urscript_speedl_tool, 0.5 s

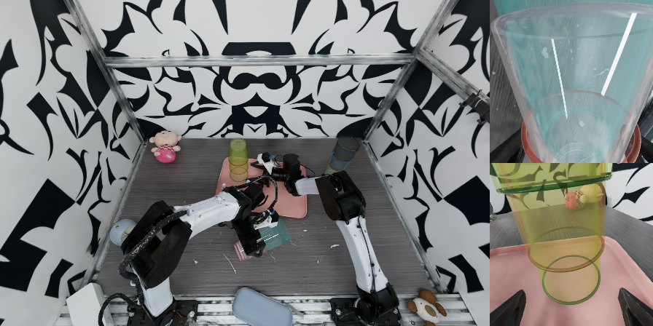R 30 769 562, -97 16 21, 22 7 97, 89. L 32 759 251, 30 92 -23, 34 -34 -88, 90. Camera 802, 0 78 62, 100 0 0

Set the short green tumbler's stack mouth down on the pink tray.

speedl(in_tool([-0.001, 0.001, -0.026, -0.01, -0.04, 0.03]), a=5) # right
rq_move(0) # right
speedl(in_tool([-0.001, 0.001, 0.005, 0.00, 0.00, 0.00]), a=5) # left
rq_move(0) # left
